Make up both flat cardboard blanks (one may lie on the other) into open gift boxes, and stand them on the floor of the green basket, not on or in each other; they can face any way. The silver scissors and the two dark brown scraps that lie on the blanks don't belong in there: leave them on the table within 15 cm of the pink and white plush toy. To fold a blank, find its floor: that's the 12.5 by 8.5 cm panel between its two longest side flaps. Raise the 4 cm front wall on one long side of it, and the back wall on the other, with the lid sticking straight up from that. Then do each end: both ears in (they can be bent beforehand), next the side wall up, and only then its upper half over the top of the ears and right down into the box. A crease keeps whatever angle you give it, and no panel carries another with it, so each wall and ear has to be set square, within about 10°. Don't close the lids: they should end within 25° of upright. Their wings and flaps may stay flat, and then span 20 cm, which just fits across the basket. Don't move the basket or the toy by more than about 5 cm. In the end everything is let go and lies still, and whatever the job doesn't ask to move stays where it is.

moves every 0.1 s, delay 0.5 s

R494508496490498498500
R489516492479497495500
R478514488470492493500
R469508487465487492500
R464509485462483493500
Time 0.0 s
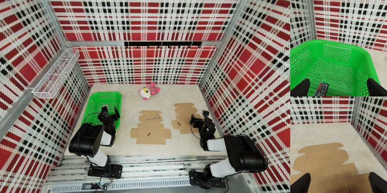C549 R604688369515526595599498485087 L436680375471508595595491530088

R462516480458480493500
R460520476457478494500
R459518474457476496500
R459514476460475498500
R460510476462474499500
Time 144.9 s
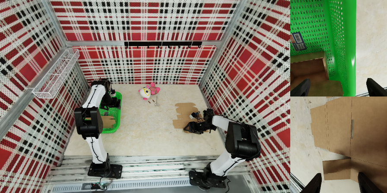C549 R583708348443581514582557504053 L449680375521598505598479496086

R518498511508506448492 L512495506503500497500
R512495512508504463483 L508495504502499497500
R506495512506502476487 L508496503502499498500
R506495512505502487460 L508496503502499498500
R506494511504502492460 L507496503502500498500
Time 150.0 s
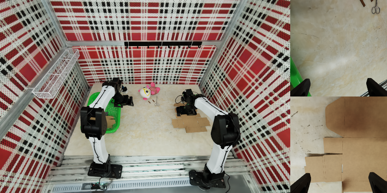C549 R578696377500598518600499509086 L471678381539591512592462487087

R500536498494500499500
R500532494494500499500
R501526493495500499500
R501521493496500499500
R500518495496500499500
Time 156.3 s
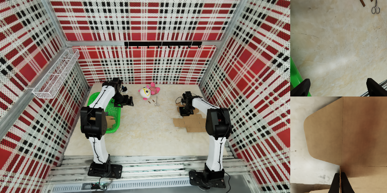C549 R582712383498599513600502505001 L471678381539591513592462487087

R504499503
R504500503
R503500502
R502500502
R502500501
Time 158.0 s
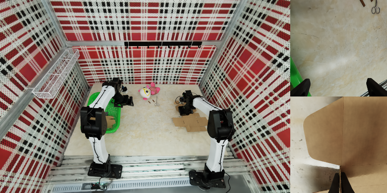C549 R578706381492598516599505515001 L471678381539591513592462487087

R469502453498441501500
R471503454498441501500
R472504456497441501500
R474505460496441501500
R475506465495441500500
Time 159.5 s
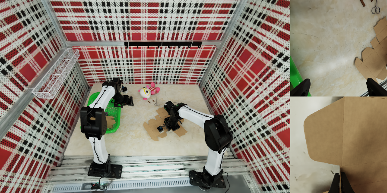C549 R546705346489599490445502583001 L471678381539591513592462487087

R502514489493495496500
R503512488493498496500
R503512487492500497500
R503512487492500497500
R503512488493500497500
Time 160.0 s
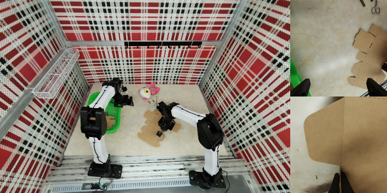C549 R539706346493599488417501555001 L471678381539591513592462487087

R503512487493500497500
R503512488493500497500
R503511487492500497500
R503511488493500497500
R502509489494500498500
R501504492496500499500
R500500495
R500500497
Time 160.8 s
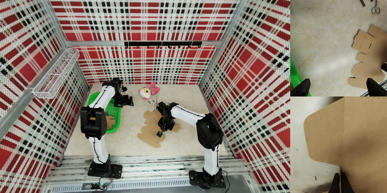C549 R539707346494599488416501554001 L471678381539591513592462487087

hold
hold
hold
hold
R500500501500500500522
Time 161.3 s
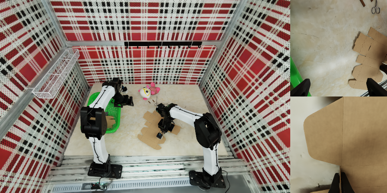C549 R539709343496598482416506553001 L471678381539591513592462487087

R500500501500500500522
R500500501500500500516
hold
hold
R500499501
R502480499500500499540
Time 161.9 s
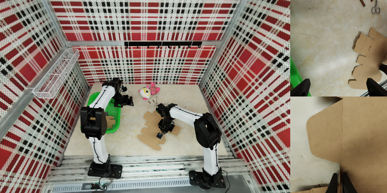C549 R539709343496598482416507553014 L471678381539591513592462487087

R504461497500501499540
R503452499501504498540
R504449501503507498526
R505459503506521496516
R506469505509534493500
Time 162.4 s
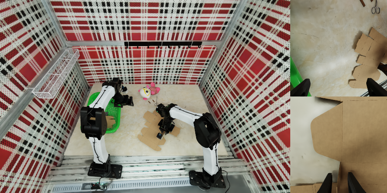C549 R540709342496598481416507553031 L471678381539591513592462487087

R509477507511550490500
R511481510513561489500
R515485512514567490500
R517487514516570492500
R517489516518571494500
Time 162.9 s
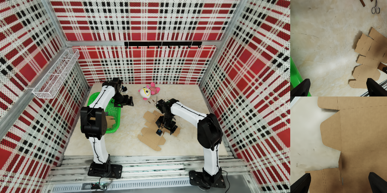C549 R540698343497598481422510562086 L471678381539591513592462487087

R516490518519571495500
R516490519520572498500
R516491520521572499500
R517491520522572501500
R517490521524572502500
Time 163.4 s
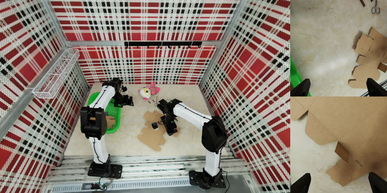C549 R544695343503600491482510598086 L471678381539591513592462487087

R517490522525572504500
R517489522527571506500
R516488523528571508500
R516488523529570509500
R516488524529569511500
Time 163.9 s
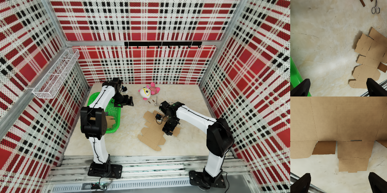C549 R550696344509600502560493580086 L471678381539591513592462487087

R516489523530567512500
R514490523528558512500
R510490524527549511500
R508499524523532509500
R509509522519519507500
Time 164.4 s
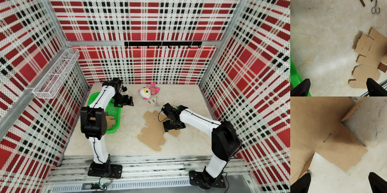C549 R555697346514598513598485508086 L471678381539591513592462487087

R508518519515510505500
R506520519514506504500
R502516520511504502500
R501515519508503499500
R501514516506503498500
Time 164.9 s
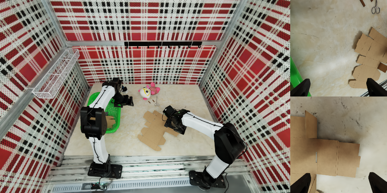C549 R559701348517596523587496451086 L471678381539591513592462487087

R503513512505502498500
R503506511505502498500
R505506509505502498500
R505506509504502498500
R506506509504502498500
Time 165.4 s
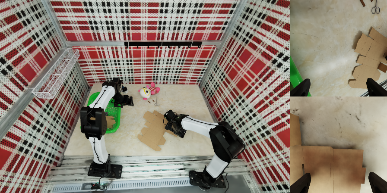C549 R560711348516596524585499447086 L471678381539591513592462487087

R506506508504502497500
R505506508504502497500
R505506508504502497500
R506506508504502497500
R506506508504502497500
R506506509504502497500
R506506509504502497500
R506506509504502497500
R506506508504502497500
R501504506504502498489
R495503504504502498489
R496503504504502498490
R499503503503501497500
R499503504502501498493
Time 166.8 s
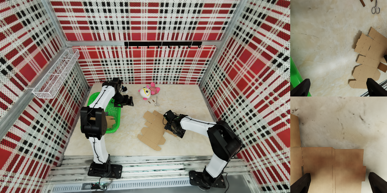C549 R560712348516596525585500447086 L471678381539591513592462487087

R497503505502500498495
R498502503498500496493
R500502502496500493495
R503501499489500488493
R507499495484500484495
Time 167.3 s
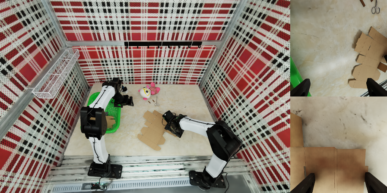C549 R559712349517595527584500445073 L471678381539591513592462487087

R508495493477501477493
R510492491472502471495
R508489494474502467493
R506487497477501466495
R504492501488500478495
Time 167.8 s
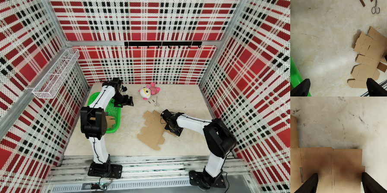C549 R559711349525595519583489445063 L471678381539591513592462487087

R501496505497499491500
R506493511508499507515
R509487518514499517516
R511481512518499524530
R512475509521499527521
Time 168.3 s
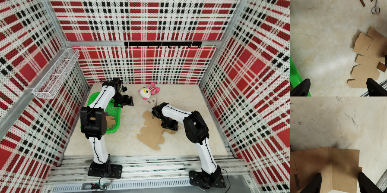C549 R558708350555583490571447455053 L471678381539591513592462487087

R510461504516499518511
R507453503511499510500
R502453506507497505500 L510498496503502504500
R504455502504495503500 L521497491505504508500
R502462502502485508500 L539499482506508513500
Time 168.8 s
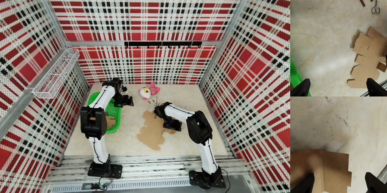C549 R562706348549587492575454453081 L471678381539591513592462487087

R500469502500475513500 L551502475506511516500
R501475498499461518500 L553509475505511516500
R504481494498452521500 L550515477504511516500
R505485491500446523500 L541527482504510515500
R502485493503444524500 L536539486505511515500
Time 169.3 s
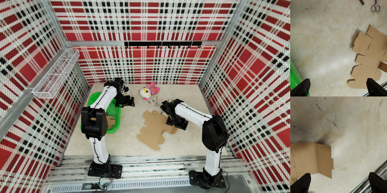C549 R564693347537593498581467452086 L475678380536593513593467482087

R501487493507442524500 L533552490505511515500
R500488493510442524500 L533560491504511515500
R501489492515442524500 L527559494504508510500
R500488492518442524500 L521555496505505505500
R500487490522442524500 L509550500504502502500
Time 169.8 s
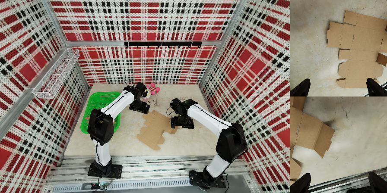C549 R566687341514599500599487494086 L499679368523596513590484459087

R499486490525442524500 L504547504504500501500
R500487488528444523500 L501541506501499502500
R500488486530446523500 L500537504499499503500
R500489488530453520500 L498532502498498504500
R500489490529459518500 L495529499497498504500
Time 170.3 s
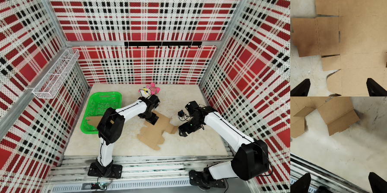C549 R571685334482598502583514554086 L512698361514598513583496444087

R501495495522471513500 L494524498498498503500
R503500499516482508500 L494520497498498503500
R501500501511489505500 L495517497498499503500
R499499502508494503500 L495515498498499503500
R499498503506496502500 L495515498498498503500
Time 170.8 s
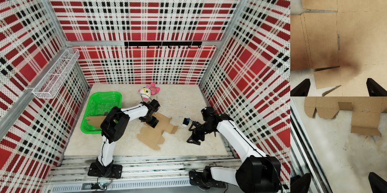C549 R574684327454588505536514592086 L513708362513598513583496444087

R499498503505498502500 L495515498498499503500
R499499503504499501500 L495513497498499503500
R500499503504499501500 L495508498
R500499503504500501500 L496506498
R500498503503500501500 L496507498
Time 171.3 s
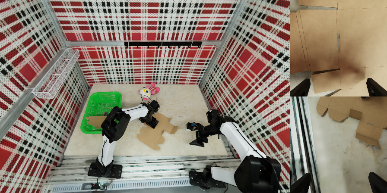C549 R575684326445583505517505598086 L513710362513598513583496444087

R500498502 L496506499
R500498502 L496506498
R500498501 L496506499
L496506498
L496506498
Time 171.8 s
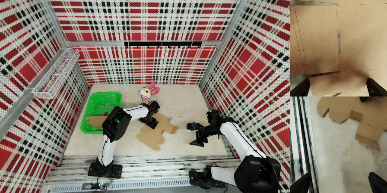C549 R575684326444583506515503599086 L512712362512599512583497444087

L496506498
L496506498
L496506498
L499504498499499501495
L502503499499498501495
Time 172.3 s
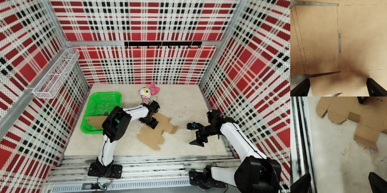C549 R575684326444582508515501599086 L512712362512599512583497444087

L503503498499499501493
L502503498498499501495
L502503498499499502493
L503503498499500502495
L501502498501500505493
L500501499503500508495
L498499499507500515493
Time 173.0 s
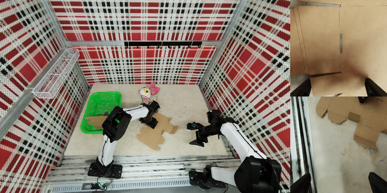C549 R575684326444582508515501599086 L512712362511599513584497446080

L496497500510500520495
L494494500515500527492
L492492500518500532494
L494490500521500535492
L495489500522499535495
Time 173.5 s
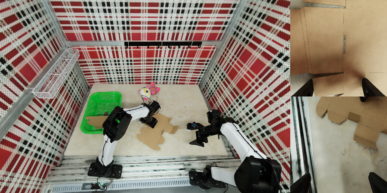C549 R575684326444582508515501599086 L512712363507599515585502447071

L497492500515499524494
L499494500508499513500
L501494498494501491515
L504493497483503475516
L507495494474505461500
